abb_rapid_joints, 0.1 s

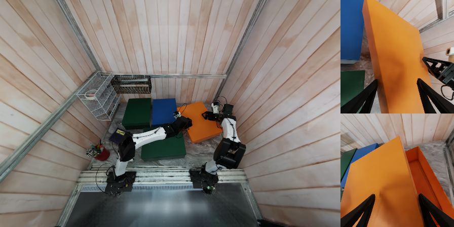R joints -22 90 76 -37 -37 -10, 413 -371 212, 70 35 -62, 14 -92 -36, 90. L joints -60 118 101 -16 -19 -68, 341 -188 208, 68 -53 -50, -2 -70 71, 77. Camera -118 -50 874, 64 -1 -77, -1 -100 0
T_ROB_R: MoveAbsJ [-22.3,90.2,76.3,-37.0,-36.6,-9.6], vmax, fine, tool0;
T_ROB_R: g_MoveTo 89.7;
T_ROB_L: MoveAbsJ [-60.2,118.3,101.3,-15.6,-19.0,-67.6], vmax, fine, tool0;
T_ROB_L: g_MoveTo 77.5;

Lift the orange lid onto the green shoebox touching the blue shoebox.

T_ROB_R: MoveAbsJ [-16.5,82.3,67.8,-37.4,-38.0,-2.8], vmax, fine, tool0;
T_ROB_R: g_MoveTo 89.5;
T_ROB_L: MoveAbsJ [-61.6,109.4,94.1,-13.7,-19.6,-68.7], vmax, fine, tool0;
T_ROB_L: g_MoveTo 77.1;
